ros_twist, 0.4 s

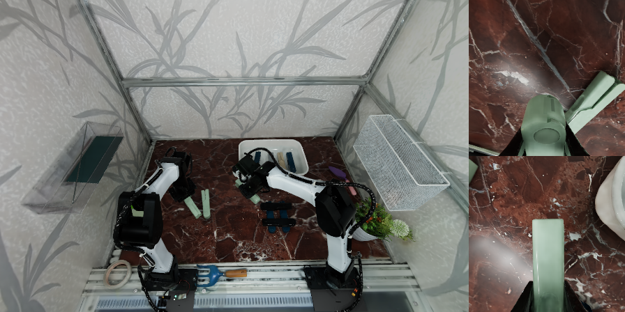R 332 6 87, 24 21 -95, 64 -77 -1, 26. L 299 275 85, -1 -2 -100, 61 -79 1, 31. Camera -121 61 882, 64 0 -77, -1 -100 -1

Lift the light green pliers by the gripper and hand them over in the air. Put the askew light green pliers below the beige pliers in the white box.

right_twist: {linear: {x: 0.083, y: -0.079, z: 0.010}, angular: {x: 0.00, y: 0.00, z: -0.03}}
right_gripper: {position: 0.023}
left_twist: {linear: {x: 0.009, y: -0.066, z: 0.009}, angular: {x: -0.02, y: -0.03, z: -0.06}}
left_gripper: {position: 0.028}
